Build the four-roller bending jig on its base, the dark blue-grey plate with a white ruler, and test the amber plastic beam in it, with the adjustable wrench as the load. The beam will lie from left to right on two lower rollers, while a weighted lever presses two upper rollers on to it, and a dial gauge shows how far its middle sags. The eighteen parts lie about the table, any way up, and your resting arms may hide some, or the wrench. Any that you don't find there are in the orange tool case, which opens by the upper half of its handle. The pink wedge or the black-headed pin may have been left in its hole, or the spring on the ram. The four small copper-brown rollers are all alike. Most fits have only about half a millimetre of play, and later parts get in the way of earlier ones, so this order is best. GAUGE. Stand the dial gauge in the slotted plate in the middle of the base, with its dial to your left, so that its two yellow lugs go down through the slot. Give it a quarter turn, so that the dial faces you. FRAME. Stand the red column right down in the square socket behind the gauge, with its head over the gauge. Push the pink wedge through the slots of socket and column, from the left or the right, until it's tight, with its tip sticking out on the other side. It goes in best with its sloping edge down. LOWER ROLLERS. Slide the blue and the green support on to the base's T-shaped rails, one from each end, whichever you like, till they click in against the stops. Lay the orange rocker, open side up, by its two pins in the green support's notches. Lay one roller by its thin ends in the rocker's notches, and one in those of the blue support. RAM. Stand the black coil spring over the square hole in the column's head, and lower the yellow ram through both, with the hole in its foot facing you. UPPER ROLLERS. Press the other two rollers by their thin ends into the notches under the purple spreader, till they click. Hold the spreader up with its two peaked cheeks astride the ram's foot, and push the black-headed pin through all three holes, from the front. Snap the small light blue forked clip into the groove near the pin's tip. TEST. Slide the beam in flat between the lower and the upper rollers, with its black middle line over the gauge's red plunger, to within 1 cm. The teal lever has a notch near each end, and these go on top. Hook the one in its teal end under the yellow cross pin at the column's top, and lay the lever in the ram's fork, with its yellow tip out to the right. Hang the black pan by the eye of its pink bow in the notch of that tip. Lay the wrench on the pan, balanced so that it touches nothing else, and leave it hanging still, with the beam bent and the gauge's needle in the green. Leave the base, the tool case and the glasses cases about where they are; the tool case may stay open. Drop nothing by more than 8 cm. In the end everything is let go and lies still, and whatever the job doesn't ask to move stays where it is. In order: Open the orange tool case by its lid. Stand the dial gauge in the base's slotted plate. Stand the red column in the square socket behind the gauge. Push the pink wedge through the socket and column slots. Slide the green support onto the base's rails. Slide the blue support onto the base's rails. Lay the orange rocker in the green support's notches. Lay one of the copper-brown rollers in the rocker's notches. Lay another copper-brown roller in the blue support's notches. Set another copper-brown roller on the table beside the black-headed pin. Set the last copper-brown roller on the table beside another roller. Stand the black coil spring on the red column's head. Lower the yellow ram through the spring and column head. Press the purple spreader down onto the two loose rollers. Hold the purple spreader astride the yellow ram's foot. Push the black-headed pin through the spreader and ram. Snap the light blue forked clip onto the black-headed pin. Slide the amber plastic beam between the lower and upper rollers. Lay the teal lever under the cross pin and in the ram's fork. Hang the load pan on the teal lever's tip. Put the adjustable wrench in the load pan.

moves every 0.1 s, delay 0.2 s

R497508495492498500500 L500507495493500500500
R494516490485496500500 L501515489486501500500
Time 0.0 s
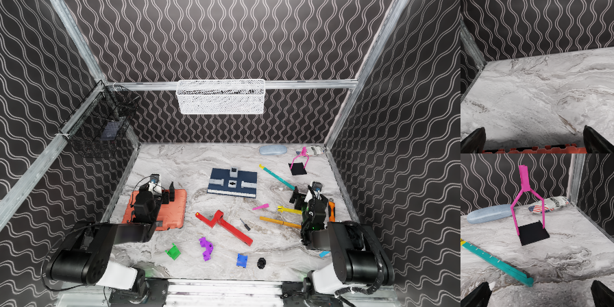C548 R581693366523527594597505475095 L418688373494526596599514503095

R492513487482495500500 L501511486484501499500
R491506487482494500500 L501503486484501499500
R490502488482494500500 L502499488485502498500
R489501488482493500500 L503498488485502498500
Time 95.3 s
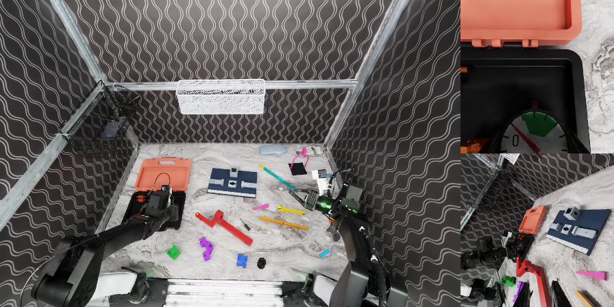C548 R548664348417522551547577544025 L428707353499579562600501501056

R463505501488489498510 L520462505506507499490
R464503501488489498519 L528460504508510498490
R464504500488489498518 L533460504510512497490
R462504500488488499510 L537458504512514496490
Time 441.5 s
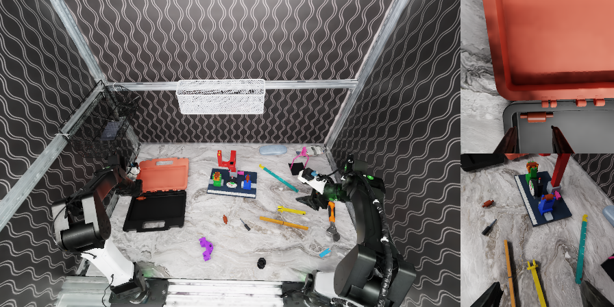C548 R560664348435564542545488588074 L386703370495596529600504505035

L506519485492499496500
L507518483492499496500
L508517482491499496500
L508515481491499496500
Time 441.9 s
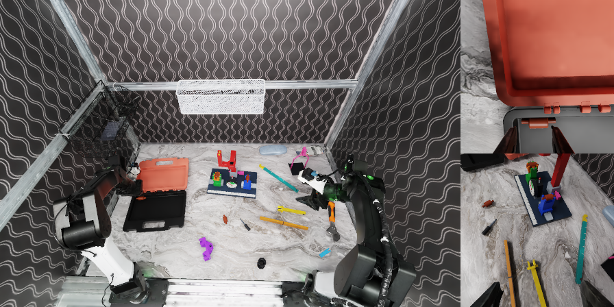C548 R560664348435564542545488588074 L386704371495595529600504505035

L508514481491499496500
L508514481491499496500
L508514481491499496500
L508513481492499496500
L507510484493500497500
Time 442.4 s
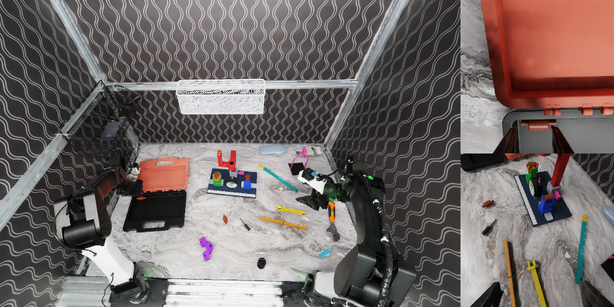C548 R560664348435564542545488588074 L386705370495596528600503505035

L505505490496500498500
L502501497
hold
hold
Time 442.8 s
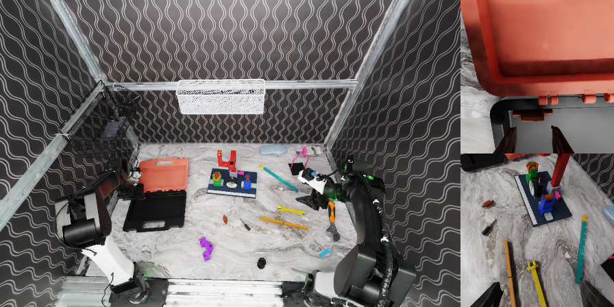C548 R560664348435564542545488588074 L388707366498598522600501505035

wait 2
L499501502
L497503503501502500500
L497506503
L496508504
L496506504
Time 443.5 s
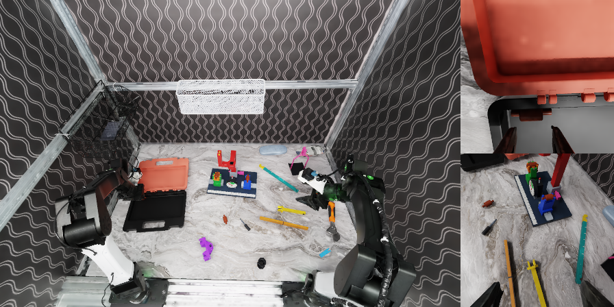C548 R560664348435564542545488588074 L388708366499598521600500504035

L496506504
L496506505
L496506505
L497506504
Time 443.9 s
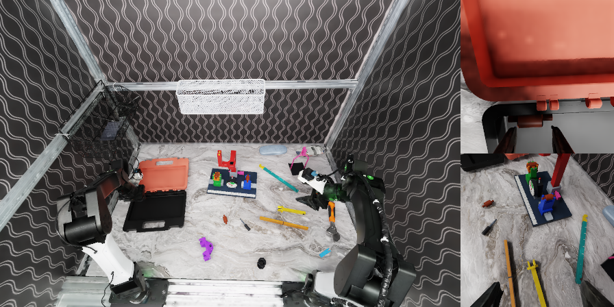C548 R560664348435564542545488588074 L388711366499598521600500504035

L497506503
L497504503
L497502504
L497501504
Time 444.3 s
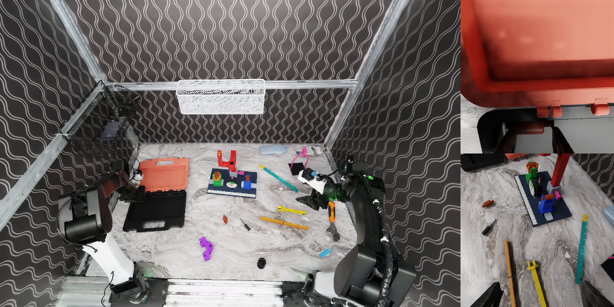C548 R560664348436564542545488588074 L388713366499598521600500504035

L497500505
L497500504
L497500505
L497500505
L497500505
L497500504
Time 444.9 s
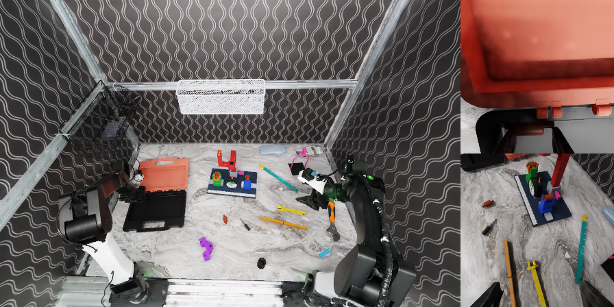C548 R560664348436564542545488588074 L388713366499598521600500504035

L498500504
L498500503
L498500502
hold
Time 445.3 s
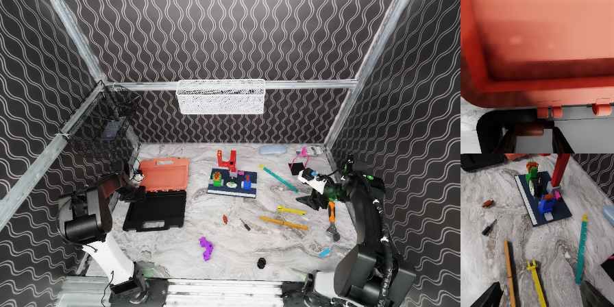C548 R560664348436564542545488588074 L388713367499597522600500503035

hold
hold
hold
L499501499499499500465
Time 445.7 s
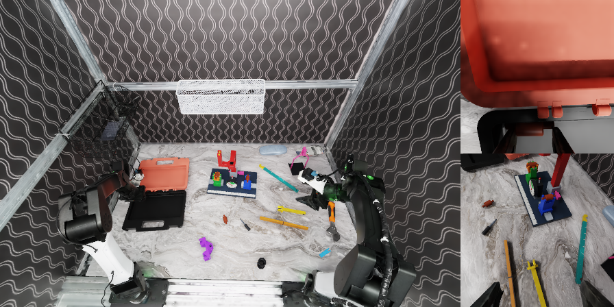C548 R560664348436564542545488588074 L387713367499597523600500503035

L499501499499499500465
L501501499499499500477
L501501499499499500477
L501501499499500500477
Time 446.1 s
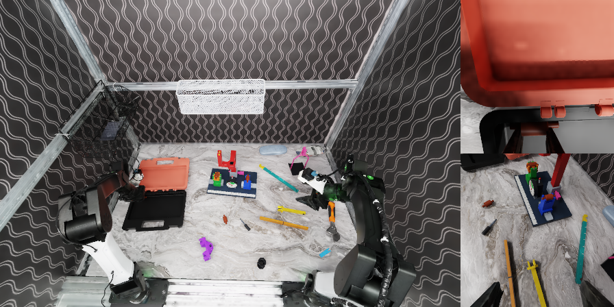C548 R560664348436564542545488588074 L387713367499597523600501503023

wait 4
L501497496498499500490
L501493494497499500490
L502484492497500500490
L503474491497501499490
L512466490497506499490
L520460491500510500490
L533459490502517500490
L544462489502522500490
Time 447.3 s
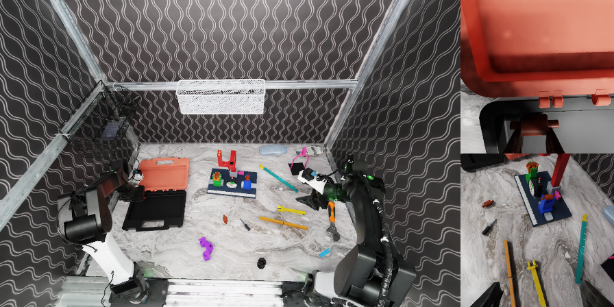C548 R560664348436564542545488588074 L388710365500598519600500501023

L539472489501519500490
L541482483499519499490
L542486480498520498490
L536486481499517498490
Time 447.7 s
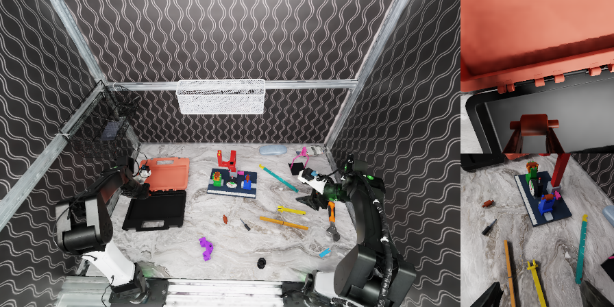C548 R560664348436564542545488588074 L399703365502597523598502482023

L540483483500520498490
L543483483501521498490
L537485483500518498490
L541486482500519498490
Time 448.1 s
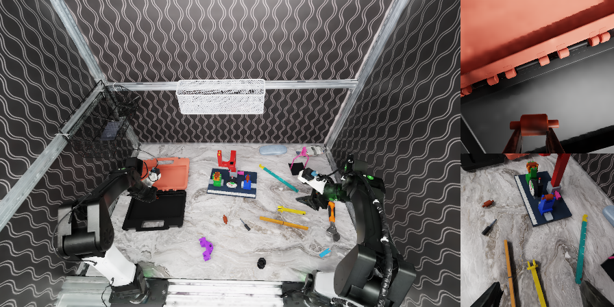C548 R560664348436564542545488588074 L410702361506598521593502462023

L542487481500520498490
L535488482500517498490
L539489482500519498490
L541489482500520498490
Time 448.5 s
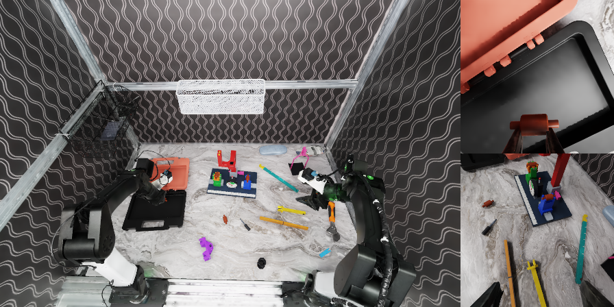C548 R560664348436564542545488588074 L422701358510598519584502446023

L535490483500517498490
L538490482500519498490
L539491482501520498490
L533491483501517498490
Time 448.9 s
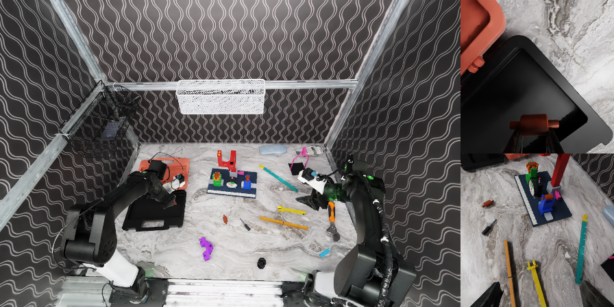C548 R560664348436564542545488588074 L432702355513598516573501432024

L538492483501519498490
L540493484501520497490
L534493486501517497490
L538496485501519497490
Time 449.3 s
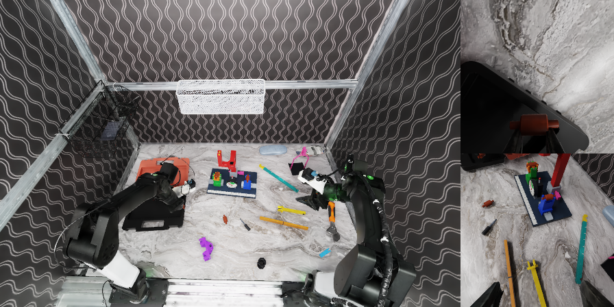C548 R560664348436564542545488588074 L441703352516598514561502421024

L539499484500520498490
L533500485499517498490
L534503485498517498490
L533502487499517498490
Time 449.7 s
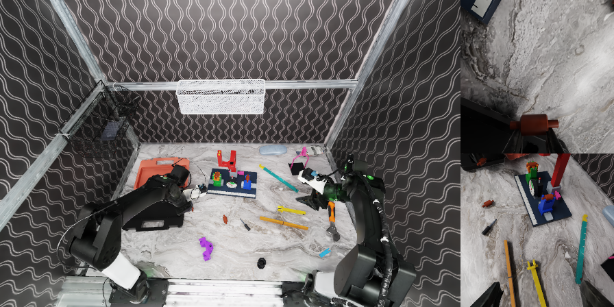C548 R560664348436564542545488588074 L453704348519597512545503411024

L526499490500513498490
L526500492500512498490
L524500495501511497490
L520499496500509497490
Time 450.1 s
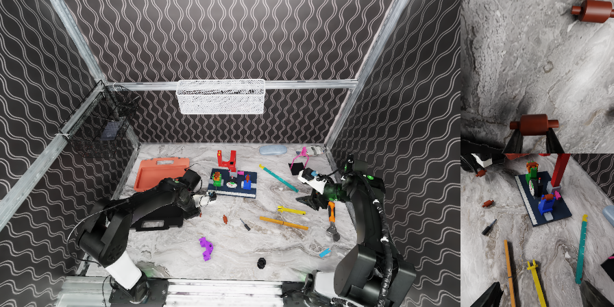C548 R560664348436564542545488588074 L460707345520598509533502405024

L517501496500507497490
L513501497500505497490
L511502497500504497490
L509502495499504498490
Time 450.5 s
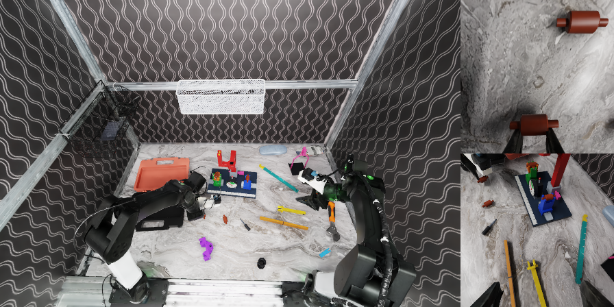C548 R560664348436564542545488588074 L464710345521597508527502404024

L506503492498503498490
L505504490498503499490
L503505489497502499490
L503503489497502499490
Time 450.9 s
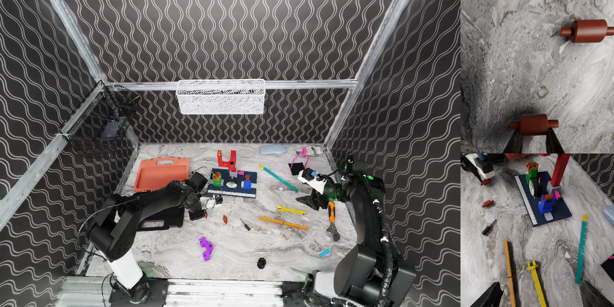C548 R560664348436564542545488588074 L465712346521597509527503404024

L503502490497502499490
L502501489497502499490
L502500490497502499490
L502499489496502499490
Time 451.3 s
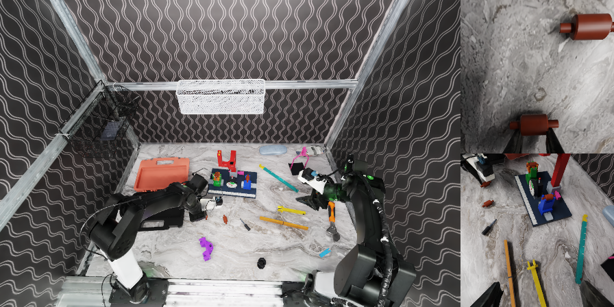C548 R560664348436564542545488588074 L465714346521597509526503404024

L503498490497502499490
L503498490497502499490
L503498490497502499490
L503498490497502499490
L503498490497502499490
L502498490497502499490
L502498490497502500490
L500498492497501500490
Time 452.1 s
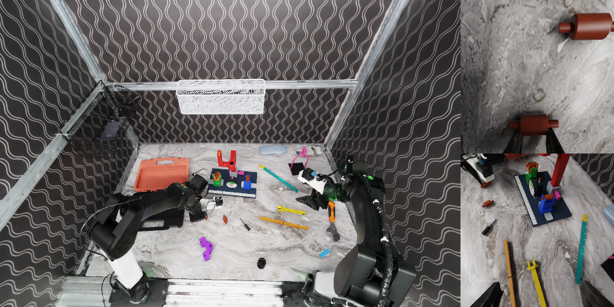C548 R560664348436564542545488588074 L465714345522597508526503403024

L499498495
L498497497
L498497499
L498497500
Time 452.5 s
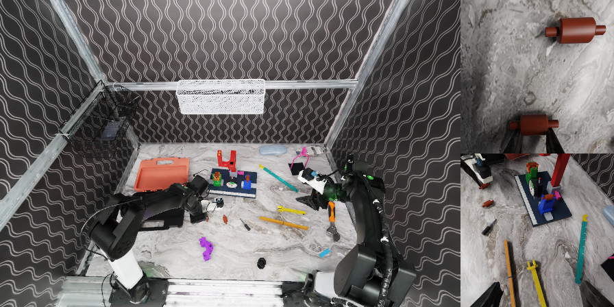C548 R560664348436564542545488588074 L466714343523597506525500403024

L498497501
L499497502
L500498503
L500498504
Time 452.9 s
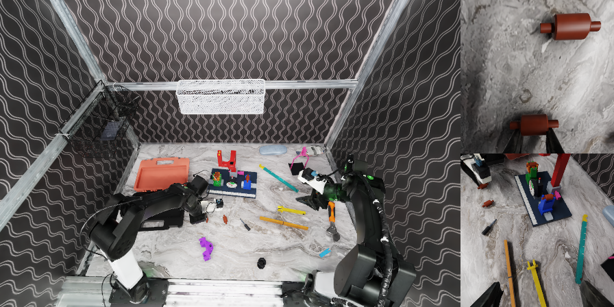C548 R560664348436564542545488588074 L465714342522597505524499403024

L501498505
L501498504
L501498504
L501498504
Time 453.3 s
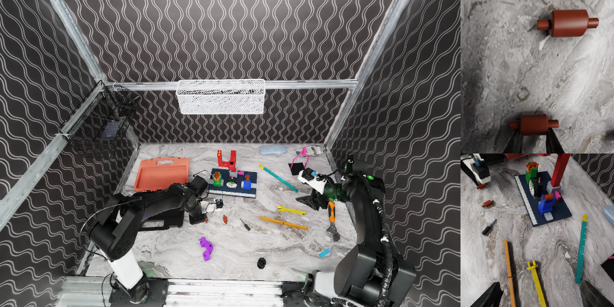C548 R560664348436564542545488588074 L465714342522597504524499403024

L501499504
L501499503
L501499503
L500500501
L500500499499500500490
L499501498499500500531
L499501497498500500531
L499501497498500500527
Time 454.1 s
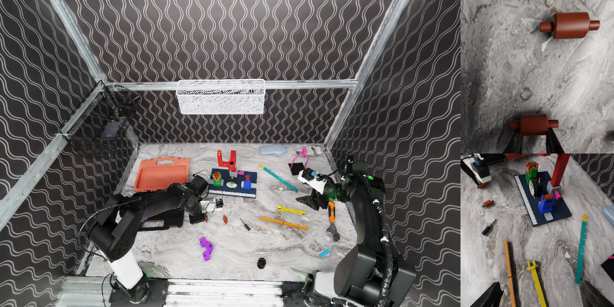C548 R560664348436564542545488588074 L465714342522597505524500403027

L500501497
L500501497
L500501497
L500501497
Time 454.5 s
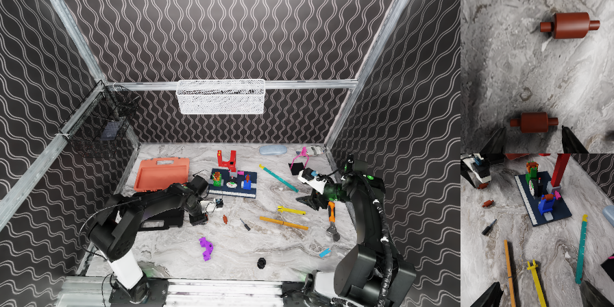C548 R560664348436564542545488588074 L465714342522597505524500403054

L499499497
L498496496498500501500
L497490496
L497483498
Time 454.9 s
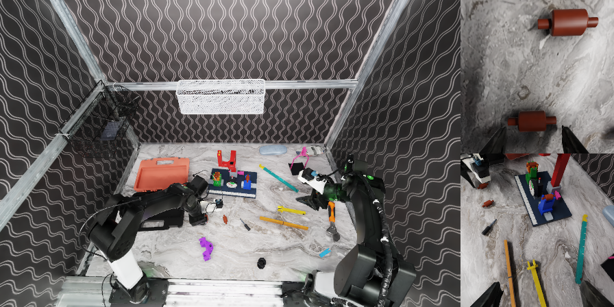C548 R560664348436564542545488588074 L465714342521598504524498403054

L503475498500500497500
L509471497501501495500
L521475489502502492500
L531480483502503489500
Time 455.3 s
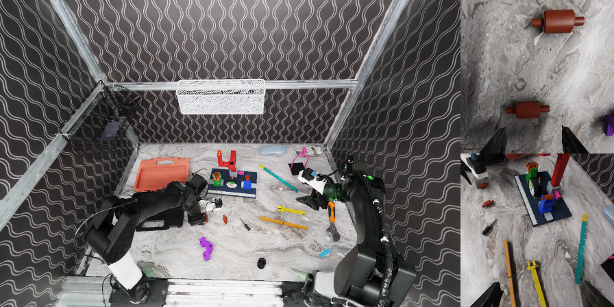C548 R560664348436564542545488588074 L465708341522597504524498403054

L533487481501503489500
L534493477500502489500
L534497476500502489500
L538497474500503487500
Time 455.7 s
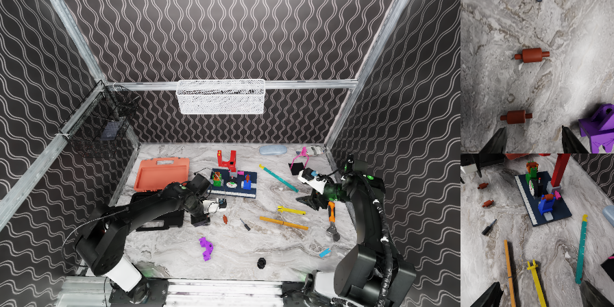C548 R560664348436564542545488588074 L473702336532595505519499402054

L531497482500501489500
L532496483501501488500
L534495481501501488500
L539495476502503487500
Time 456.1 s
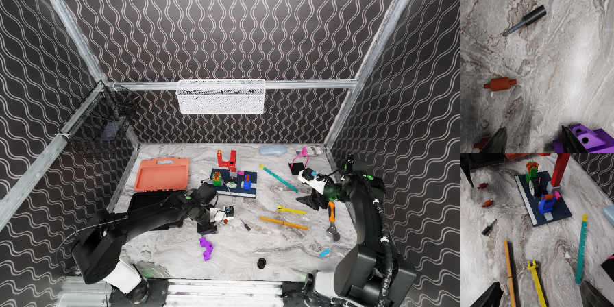C548 R560664348436564542545488588074 L484702327541591503513498401054

L532494482501502489500
L532494484501501488506
L534494482501501487506
L538494477501503486500
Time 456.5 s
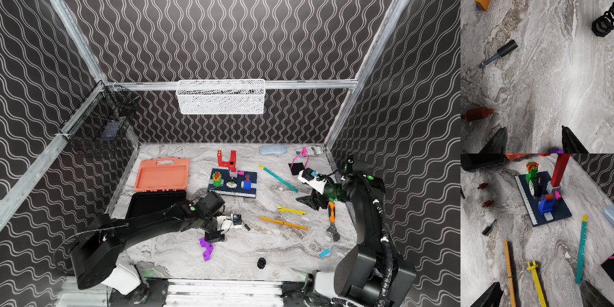C548 R560664348436564542545488588074 L492700320548588502508498400057

L532494481501503488500
L533492483501502488500
L535493481502502488500
L538494477502503487500
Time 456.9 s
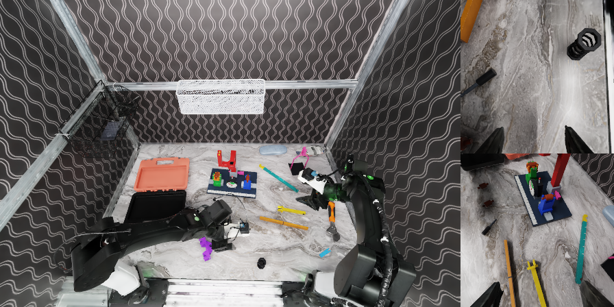C548 R560664348436564542545488588074 L502699312557582500502498400060

L538496474501504487500
L534498480501502489500
L529500486500501491500
L523504490500500493500
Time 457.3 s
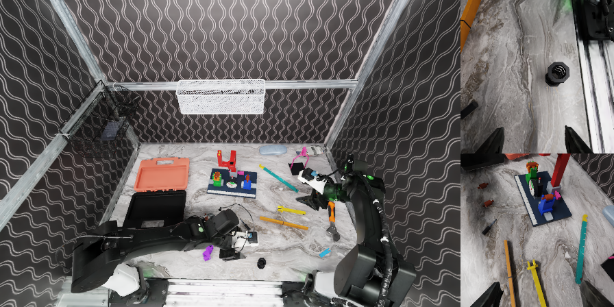C548 R560664348436564542545488588074 L511696303565575496495500400060

L519505493500499494500
L517504494501499495500
L515506494500499496500
L512507495500499497500
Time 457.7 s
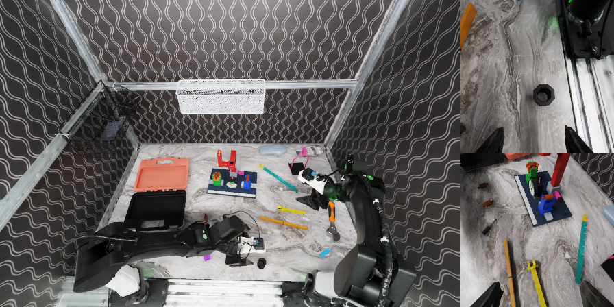C548 R560664348436564542545488588074 L516695299569572494492500400060

L511508497500499497500
L510507498
L509508497501499498500
L509509496501500499500
